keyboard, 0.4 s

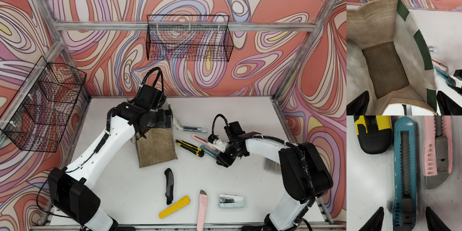R 232 866 441, -23 96 18, 63 1 78, 60. L -64 628 489, 18 80 57, 98 -17 -8, 92. Camera 888, 0 77 63, 100 0 0

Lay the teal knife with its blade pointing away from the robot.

R> x1
